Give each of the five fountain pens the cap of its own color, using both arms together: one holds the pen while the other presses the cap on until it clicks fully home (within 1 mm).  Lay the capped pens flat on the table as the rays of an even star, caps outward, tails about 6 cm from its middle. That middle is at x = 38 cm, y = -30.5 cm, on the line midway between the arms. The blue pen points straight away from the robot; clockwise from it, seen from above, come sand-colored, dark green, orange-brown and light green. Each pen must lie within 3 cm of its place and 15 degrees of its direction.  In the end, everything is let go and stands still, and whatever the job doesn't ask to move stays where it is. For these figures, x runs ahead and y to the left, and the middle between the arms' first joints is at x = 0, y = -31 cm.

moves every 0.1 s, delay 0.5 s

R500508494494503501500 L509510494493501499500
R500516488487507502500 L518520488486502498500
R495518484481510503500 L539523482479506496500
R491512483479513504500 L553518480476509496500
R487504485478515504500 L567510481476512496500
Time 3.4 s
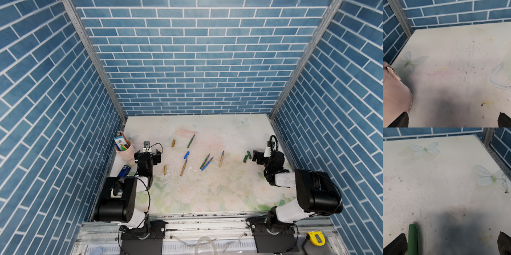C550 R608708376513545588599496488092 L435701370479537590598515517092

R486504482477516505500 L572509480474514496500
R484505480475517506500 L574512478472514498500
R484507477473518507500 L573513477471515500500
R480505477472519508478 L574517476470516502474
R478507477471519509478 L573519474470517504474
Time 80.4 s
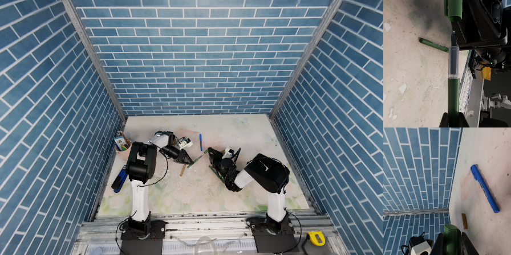C550 R524701375458516589513599489016 L499701351585543470532412466010

R500497500
R500498500
R500498500
hold
hold
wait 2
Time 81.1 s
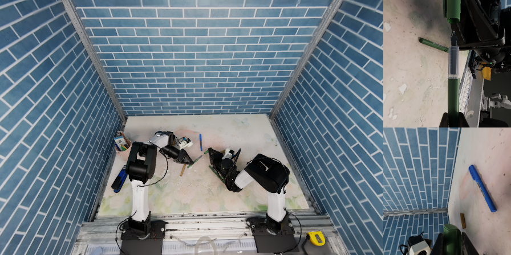C550 R525702375458516589513598489016 L499701351585543470532412466010

hold
R496499497500499500490
R492499495500498500490
R489499493
R488499491500497500490
R486499489500499500490
R483500486
R478500482
R474500480499497501490 L501500503
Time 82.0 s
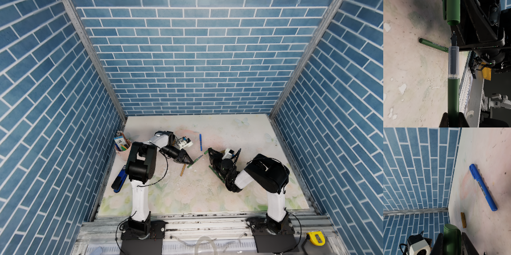C550 R523701374457516589513599489016 L499701351585543470532412465010

R475500483499495501490 L501500504
R476501485499493501490 L500501503
R470501481498487501490 L504496507503499497490
R463502476498482501490 L508492511505499494490
R463502475498481501490 L508491511506500493490
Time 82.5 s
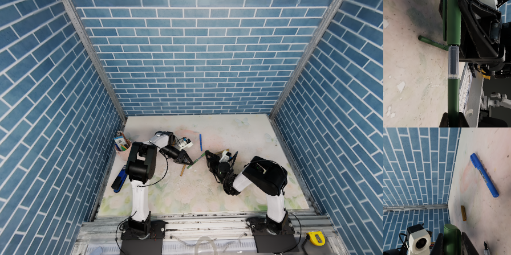C550 R518701368456515589513599490016 L499700351585543469532412465010

R460502472498479501490 L509489511507500493490
R461502473498479501490 L509489511507500493490
R461502473498479501490 L509489511507500493490
R462502474498480501490 L509489511507500493490
R463502475498480501490 L509490511507500493490
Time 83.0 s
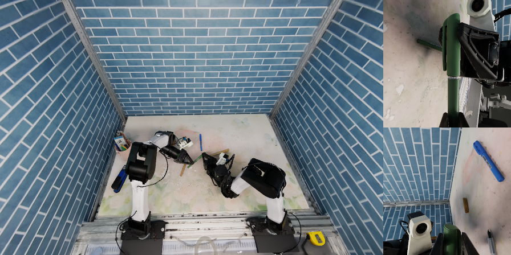C550 R515700366455514588512599490016 L500700351586542470531411466010

R463502475498480501490 L509490511507500493490
R463502474498480501490 L509490511507500493490
R463502474498480501490 L509489511507500493490
R463502475498480501490 L509489511507500493490
R480503487498490500490 L504496506504501498490
R498503500499500499490 L499502501501501502490
R502503503499502499490 L498503500
R505503505499503499490 L497504500500501503490
R504503504499502499526 L497504500
R503503504499502499526 L498504500
R502503503499502499521 L498504500
R502503503 L499502499
R502503503
R502503503
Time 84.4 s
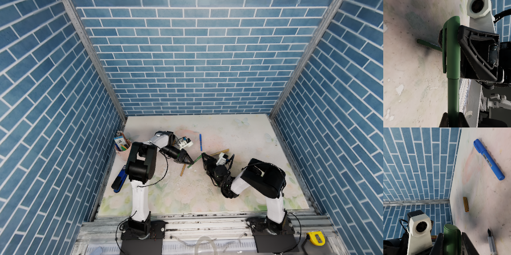C550 R514700365454514588512599490020 L500700351586542470532412466010

R506504499498501498500
R509505495497500497500
R514509489493498494500 L501502506502496501490
R518511485490497491500 L503504515505492502490
R518509484488495488500 L502503522508485504490
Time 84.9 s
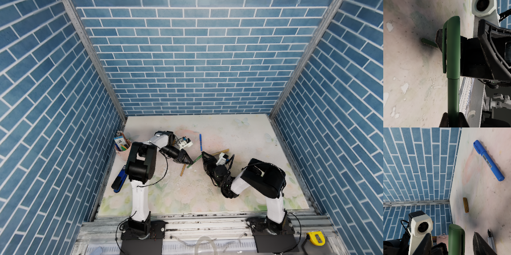C550 R515700365455514588512599490041 L499701352585544470533413464010

R517511483485493486500 L502499527511479506490
R516515482483492483500 L499496531512471508490
R516518481482492482500 L498495536513466510490
R515519480482491480500 L496499537511458513490
R515521480481491479500 L493502540510452515490
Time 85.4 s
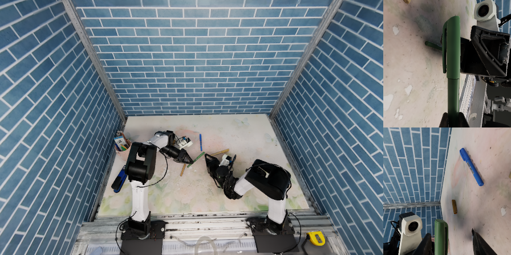C550 R521704363458525587521596483041 L499702354585547476537414465010

R515518481482491479500 L490506536508448519490
R514513483483491479500 L486508534506445521490
R515511482483490478500 L482510530504444524490
R516510482483490477500 L478513525502443525490
R517510481482490475500 L476514521499444526490
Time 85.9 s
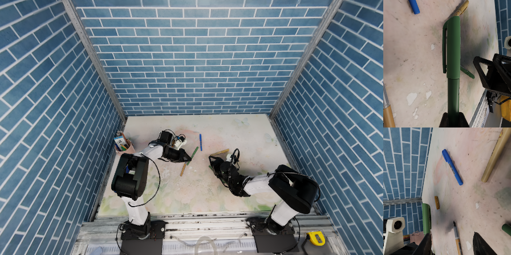C550 R528706358459547578540586469041 L496703358577563512564426478010

R519510480482490474500 L474512518497444527490
R521509479482489471493 L476510518494445528490
R524508479482489470493 L476513512491446528490
R525508480482488467492 L476514507487449526490
R527511481482488465500 L476514502486451525490
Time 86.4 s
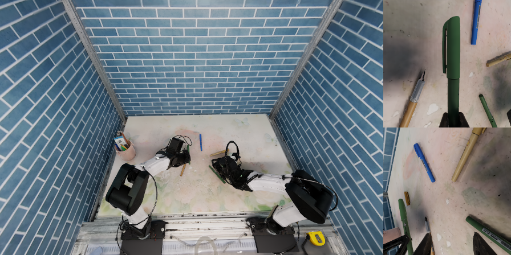C550 R533708355468569565563567460041 L494709362536583544585452522010

R527513483484489464495 L479513501486456522490
R526512484486489465500 L483512500486460519490
R520509487490491470500 L486514500487466515490
R513508490493491475500 L489515501489471512490
R508508493495494483500 L491518501493479509490
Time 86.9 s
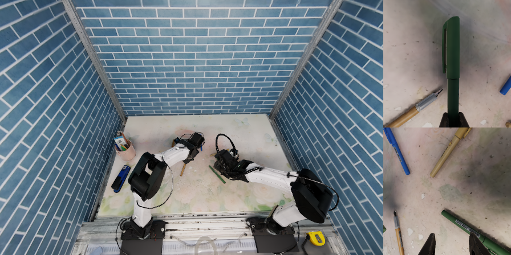C550 R538708352486586549585536461031 L495711371486592537567481572010

R505508495497496489500 L492520504495483507490
R504505496498498493500 L492522502497489505490
R503502497499499495500 L494523503499493504490
R503500497499499496500 L493521497498496504490
R503500497500499496500 L493519496498497504490
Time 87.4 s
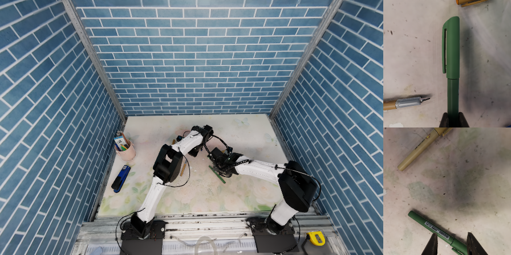C550 R542713349509591540595504469028 L497715378467593517536496593010

R502499497500499496500 L493518496498498504490
R502499497500499496500 L493517496498498504490
R502500497499499497500 L493516496498498504490
R502500499 L494515497498498504490
R502500499 L494515497498498504490
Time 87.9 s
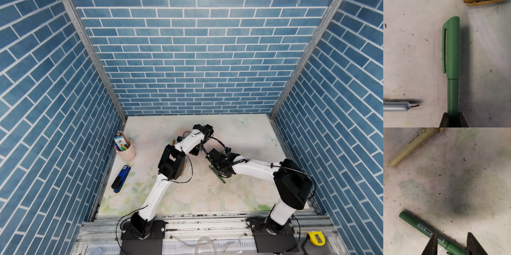C550 R543714349512591539595501470028 L497718380465593513529498596010

L494515497499498504490
L494512497499498503490
L495507499500499503490
L498503500
L499502500
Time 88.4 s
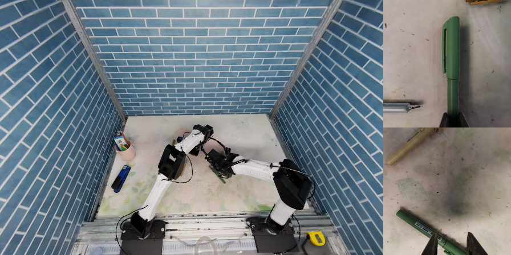C550 R543714348514591539596498471028 L497719380464593512529498596010

L499502500
hold
hold
hold
hold
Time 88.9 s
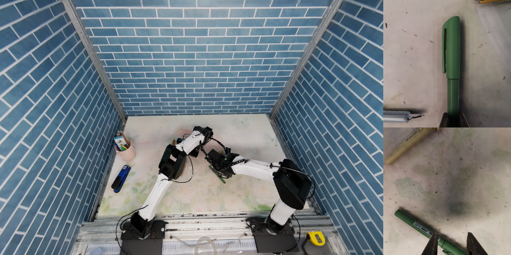C550 R543714348514591539596497471028 L496722379462592511528500596010

L500501499499500500515
L501501499499500500515
L501501499499500499513
L501498500
L501497500
L501497500
L500490500499502499500
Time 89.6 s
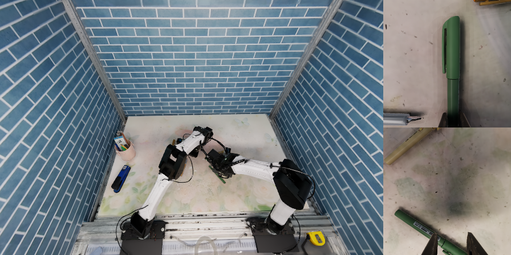C550 R543714348514591539596497471028 L495723379461591511528501596023

L500482499499503500500
R497496498499502499500 L500472506500511498500
R495492495498503497500 L501463514502518497500
R476492493497504497500 L497458524503530495500
R460495490497504496500 L494453531506539494500
R444500490497503495500 L488456533506545494500
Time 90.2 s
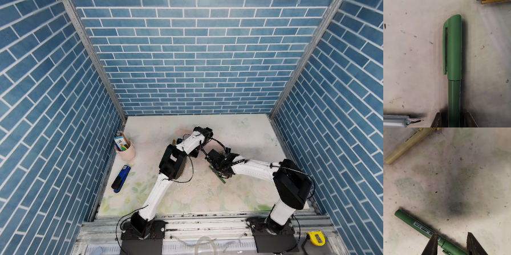C550 R543714348514591539596497471028 L495723379460591511528501596024

R439503490497504494500 L487461535506549494500
R439504491497504494500 L488469534504551495500
R442505491498504493500 L489475532504553496500
R449506492498504493500 L489478530503554497505
R455508492498503493500 L489478528503555497505
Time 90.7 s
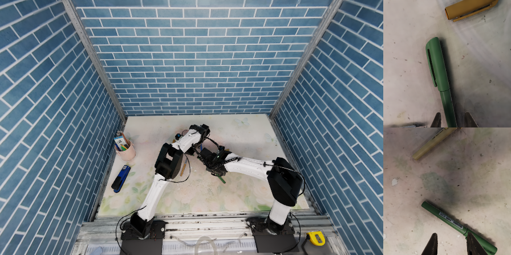C550 R528710348514591538596497472028 L490716382467593518556504583024

R466510493498503494500 L488478530504554496505
R472511495499503495500 L486479530505553496500
R481512496500502496500 L487483529506546496500
R484512498501502497500 L489486528507539497500
R495515496500502496500 L496492521507526497500
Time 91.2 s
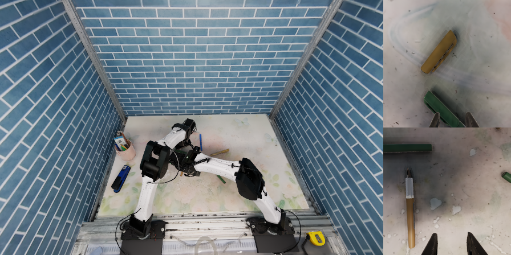C550 R496711347513591538596498472028 L478715389484596525591505540028

R500516497500502497500 L501498516506516498500
R507515496499502495500 L506498513506509498500
R507512496500501496500 L507499511505506498500
R505507497500501497500 L506497509505504498500
R505507497500501497500 L506495509505503498500
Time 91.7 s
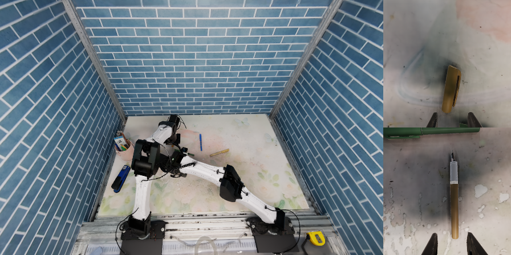C550 R482714347510591540596502472028 L466716396499597526600502495030

R503502498 L505494509505503498500
R503502498 L506493510505503498500
R503502498 L505494509504502498500
R502502498 L503494506503501498500
R502503498 L503495504
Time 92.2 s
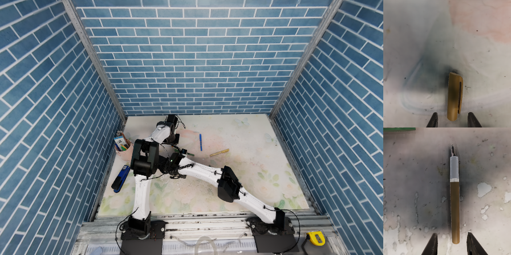C550 R483717347513591539596498472028 L466717396501596526599502490030

R501502499 L501496503
L500496502
L500496501
L500497501
L500497501
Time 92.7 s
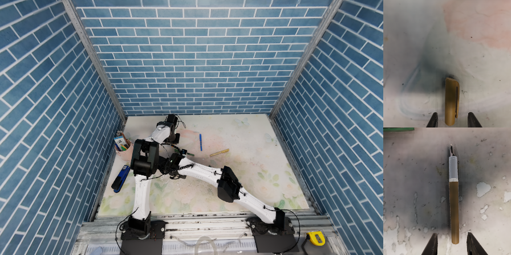C550 R484717346514591539596498471028 L468717398503596529599501488030

L500497501
L500497501
L500497501
L500497501
L500497501
L500497501
L499498500
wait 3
R499504505501498502500 L500504503500501500500
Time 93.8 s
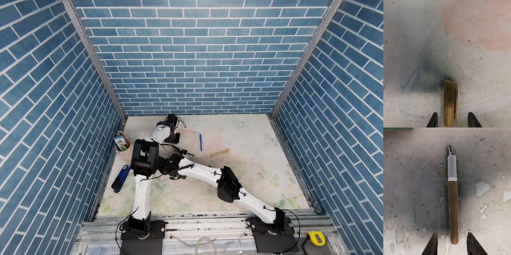C550 R484718346514591539596498471028 L468716399504595530599500487030

R497508510502496504500 L500509506501503500500
R501511512501497503500 L500515510
R498502514502498505500 L501522512
R499497515501499504500 L502525511499501501500
R503500511 L502525507
R504499507 L502519504
R504499504 L501513503
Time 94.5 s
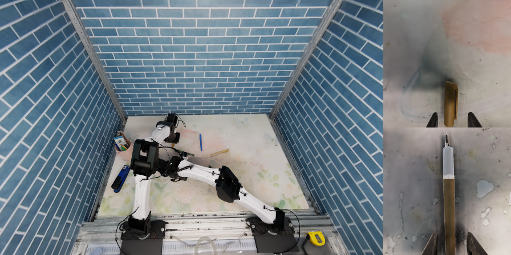C550 R486725345517591539596494473028 L468716400504595531599500487030

R503499504 L501511503
R503499503 L501512502
R504499503 L501512502
R503499503 L501512501
R503499503 L501511501
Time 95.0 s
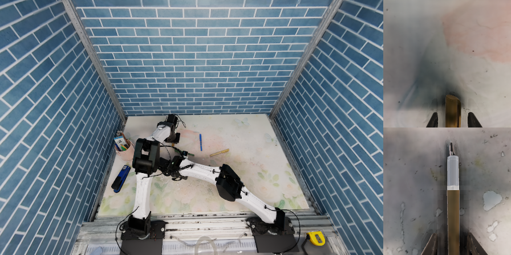C550 R485725348513590541596498473028 L468720402504595531599500486030

R503499502 L501507500
R503499502 L501503500
R502499501
hold
hold
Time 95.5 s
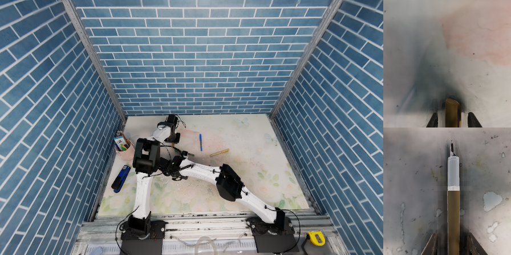C550 R485725349513590541596498474028 L468722403504595530599500486030

hold
R499499498
R499499498
R499499498
R499499498
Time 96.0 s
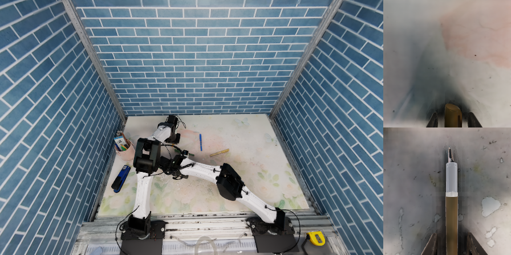C550 R486725350513591540596498474028 L468723403504595531599501486030

R499499498
R499499499
R499499499
R498499499
R499499499
R499499499
R499499499
hold
R499499499500501500472 L500500499500500500469
R499499499500501500472 L500500499500500500469
R499499500500501500489 L500500500500500500484
R499499501501501500491 L500500500500500500484
R499499502501501500491 L500500500500500500484
R500500503502501499491
R500495503502500499491 L500495497499500499490
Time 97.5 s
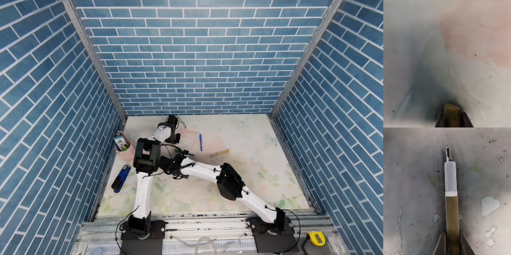C550 R486725350513591539596498474010 L468723403504595530599501486016

R501491502 L500490494497499499490
R498484504503496502491 L505479494498495494490
R495476507504494506491 L510467494498492490490
R496470509506488511491 L521455496501484478490
R493459511508483517491 L530444500505477469490
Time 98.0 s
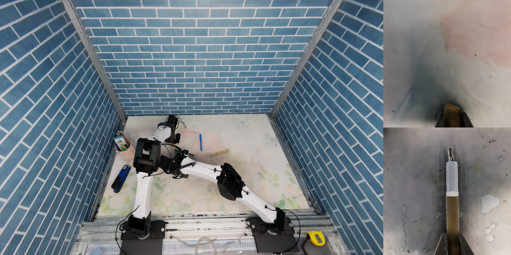C550 R485723350512591539596499473010 L468723403504595530599501486016

R497454511509478521491 L536439502510471461490
R497455513510474524491 L539442501512468457490
R504463509508467526491 L538451498514468456490
R508468504507461527491 L537455499515468456490
R518472499504456529491 L536457500518470459490
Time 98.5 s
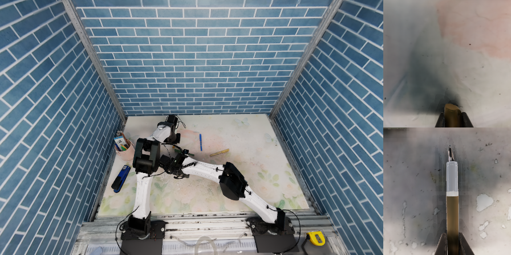C550 R488720348507592539598501481010 L471718400513595528599488497016

R524472495503452531491 L535454503521471461490
R529475491499451531491 L532452504523472463490
R532478486497451530491 L528450505525472464490
R532481482494453530491 L524450504527472466490
R535484478491455529491 L521450503528471467490
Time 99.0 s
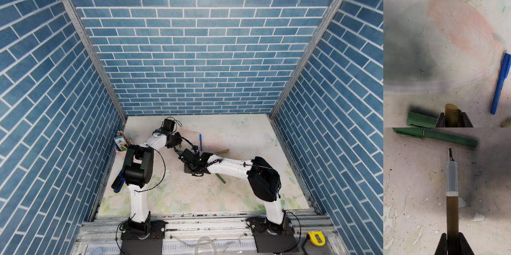C550 R501711348473590535596524512010 L481710391536581547579447531016

R533484479490460526491 L520454499527472470490
R530485481489465523491 L519456496526472471490
R520488488491472518491 L519463494522477477490
R515491491493478515491 L518474492518481481490
R508492494497485512491 L516486492511488488490
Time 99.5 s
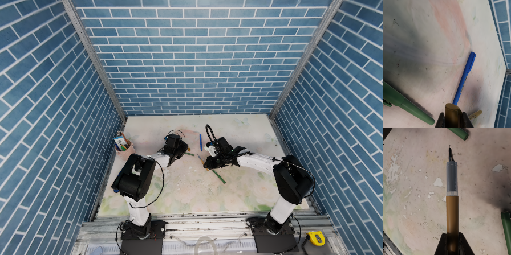C550 R523707350439579504572554543010 L493708382541557571547420537016

R503494499499490510491 L515495491506493493490
R500495499500494508491 L508492497504496495490
R497496498500496507491 L503491502504496496490
R497497496499497506491 L499492505503497496490
R496497497499497506491 L500493504503497497490
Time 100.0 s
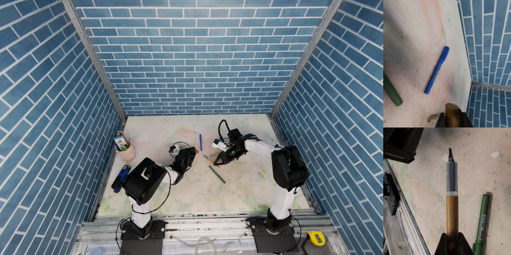C550 R533705351430568479551568552010 L503704375534536587525407528016

R496498498499498505491 L500494504503498497490
R496498499500498505491 L500493504503498497490
R497498499500499505491 L500495504502498497490
R498499499500499503491 L500496502
L501497502
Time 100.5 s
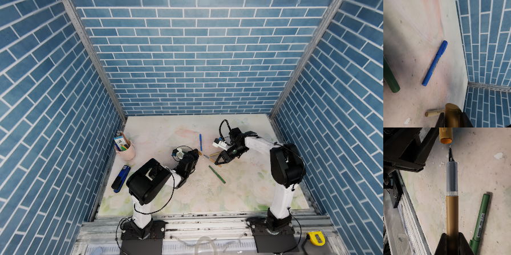C550 R535704352429566475546570555010 L506704373532533589522406527016

L501498501
hold
hold
hold
hold
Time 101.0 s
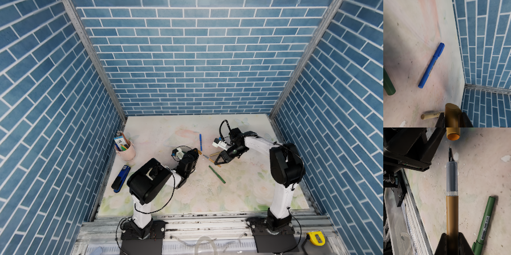C550 R534703351427563474541572556010 L506703373531530590519405525016

hold
L501499500
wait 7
L505500496500502500490
L510500493500503500490
L512500491500503500490
L511500491500503500490
L512501489
L514501487499500500490
L517501485
L518500484499501500490
L520500485499504499490
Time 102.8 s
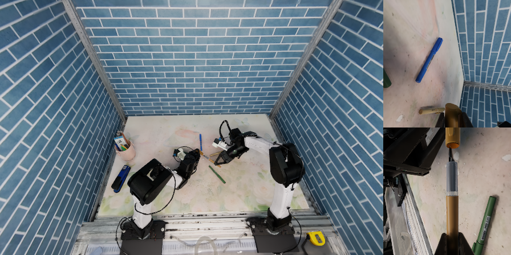C550 R534703351427562474541572555010 L509703372534530589520405524016

L522500485499507498490
R495495506504500503491 L528499481499513498490
R491490511507499507491 L532499479498517497490
R490488513508498508491 L534498478498518497490
R489486515509499508491 L539498473498521497490
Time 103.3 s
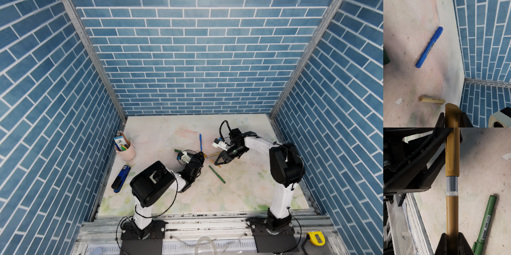C550 R534703351427562473542573555010 L515703367532530590520405525016

R489486514509499508491 L539498474498521497490
R489486515509499508491 L538498474498520497490
R489486515510498508491 L536498476498520497490
R489486515510498508491 L536498476498520497490
R489486515510498508491 L536498476498520497490
R489486515510498508491 L536498475498520497490
